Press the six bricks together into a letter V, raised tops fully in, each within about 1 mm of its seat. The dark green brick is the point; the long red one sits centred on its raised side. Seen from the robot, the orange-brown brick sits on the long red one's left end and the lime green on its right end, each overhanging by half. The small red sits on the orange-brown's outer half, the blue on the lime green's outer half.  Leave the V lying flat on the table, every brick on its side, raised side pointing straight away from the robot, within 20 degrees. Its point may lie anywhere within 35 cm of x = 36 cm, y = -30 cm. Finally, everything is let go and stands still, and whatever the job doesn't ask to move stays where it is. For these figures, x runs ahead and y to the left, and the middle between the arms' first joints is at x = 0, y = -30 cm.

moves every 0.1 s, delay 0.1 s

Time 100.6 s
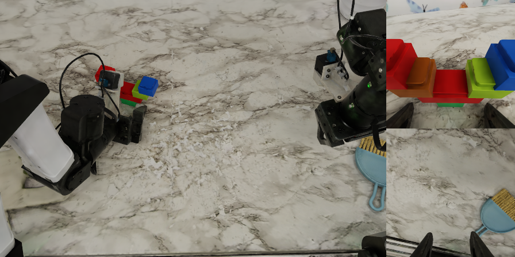C558 R558643337495599515596500530048 L460669373527542586595500470082

L504503508
L504503508
L504503508
L502505504
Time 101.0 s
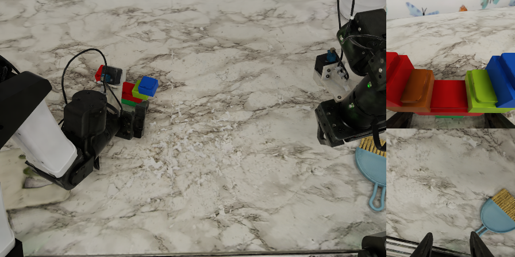C558 R558643337495599515596500530048 L461668375527541587595500470082

L501505502
L501506501
L501505501
L501504501
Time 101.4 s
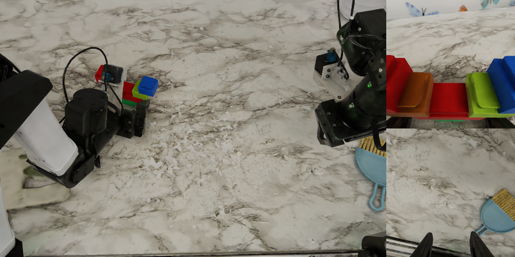C558 R558643337495599515596500530048 L461668376527541587595500470082

L501504501
L501503501
L501502501
hold
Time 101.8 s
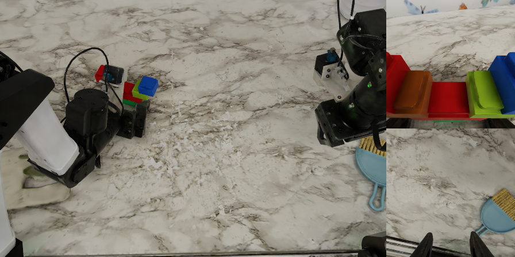C558 R558643337495599515596500530048 L462669376528542586595500469082

hold
hold
hold
L500499500500500500469
L500499500500500500469
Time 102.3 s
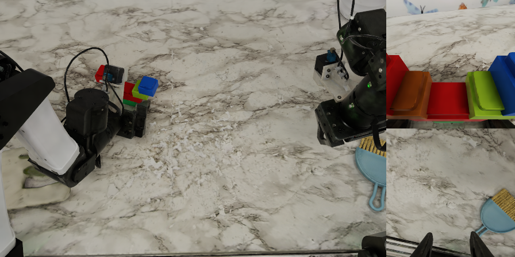C558 R558643337495599515596500530048 L462669376528542586595500469082

L500500500500500500483
L500500500500500500490
L500500500500500500489
L500500500500500500490
L500490500499500501490
L500480500498499501490
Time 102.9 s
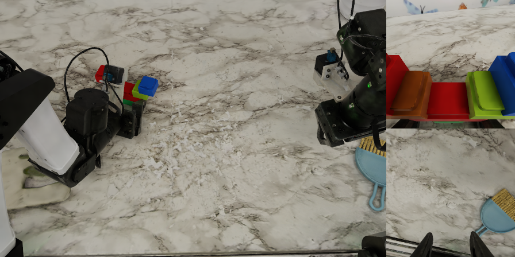C558 R558643337495599515596500530048 L462669376528542586595500469062

L503476494490498503490
L506473489485496505490
L510483481478494507490
L511500471473493509490
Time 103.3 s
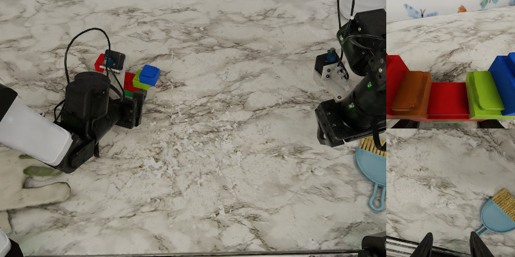C558 R558643337495599515596500530048 L464660377527547584595500469062

L507515464468491510490
L501520461467490511490
L500514462469489511490
L501506463471488510490
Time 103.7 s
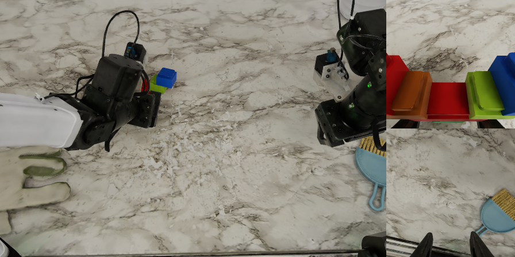C558 R558643337495599515596500530048 L471660370522567571596499472062

L503504463472489509490
L502506462471489509490
L500512460470489510490
L501513457468490510490
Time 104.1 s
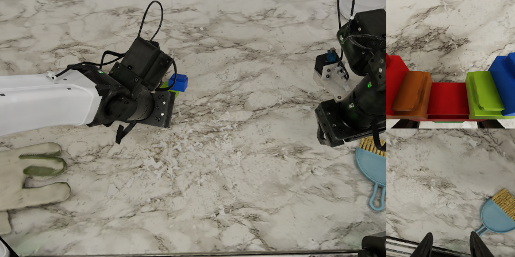C558 R558643337495599515596500530048 L476658362513585551598498479062

L503511456469490509490
L504508457469491508490
L504506456469491507490
L504505456469491507490
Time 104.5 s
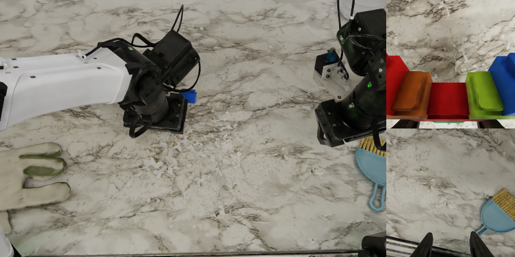C558 R558643337495599515596500530048 L481661354506596526599498486062

L505504455469491507490
L506503454469492507490
L506502454468492507490
L505501454468492506490
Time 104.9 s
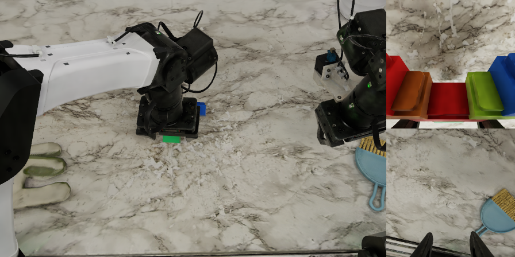C558 R558643337495599515596500530048 L487662346504600501600497493062

L500500463476493506490
L499499464477494506490
L500498466479495506490
L502499469480495505490
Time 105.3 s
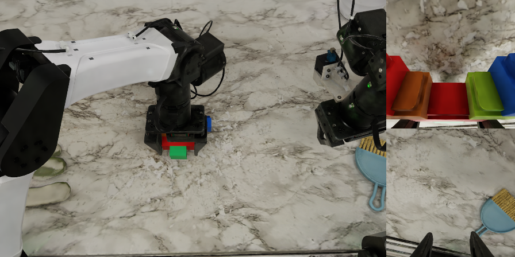C558 R558643337495599515596500530048 L490663339503598480600496499062

L499499472483496505490
L496501476486497506490
L494503481489497506490
L494505483491498505490
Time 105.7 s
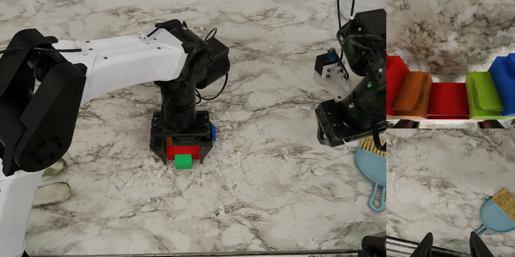C558 R558643337495599515596500530048 L492664335504595469600496501062

L494506484492498505490
L494507485493498505490
L493508485493498506490
L493507486493498506490
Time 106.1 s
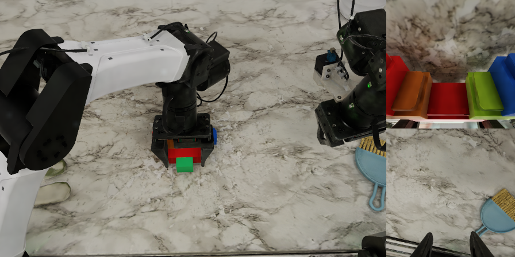C558 R558643337495599515596500530048 L493665334505594466600496502062

L492505486494499506490
L492503487495499505490
L492502487495499505490
L492502487495499505490
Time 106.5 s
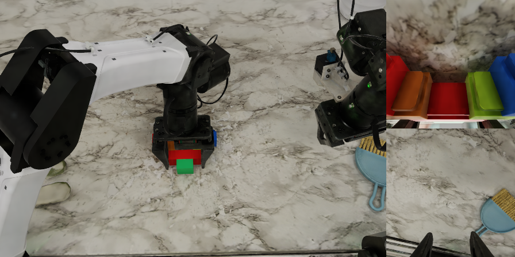C558 R558643337495599515596500530048 L493666334504594465600496502062

L492501487495499505490
L492501488495499505490
L493501490496499505490
L494500492497499504490
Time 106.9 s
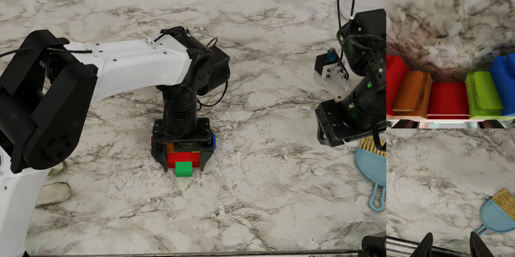C558 R558643337495599515596500530048 L492667332503593463600498503062

L496500496498500502490
L498500499
hold
hold
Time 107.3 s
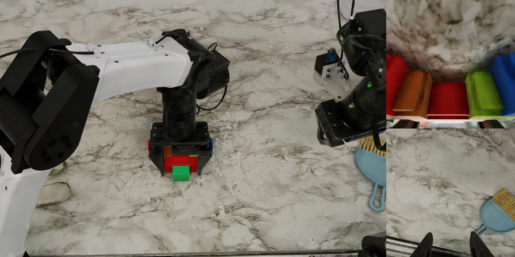C558 R558643337495599515596500530048 L491667330500592461600501503062

hold
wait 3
L501500501501500500518
L501500501501500500518
L501500501501500500513
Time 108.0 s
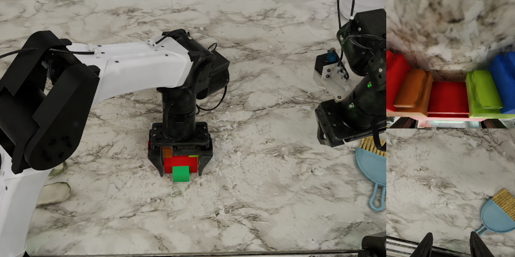C558 R558643337495599515596500530048 L491667330500592460600501503072

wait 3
L500493502
L500487502
L501481501
L500477501
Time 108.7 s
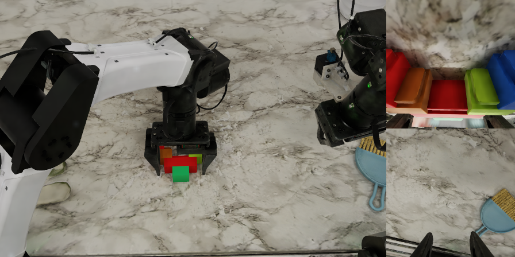C558 R558643337495599515596500530048 L491666331500592460600501503079

L499471497507500500500
L498465493513500500500
L498459490519500500500
L498457489522499500500
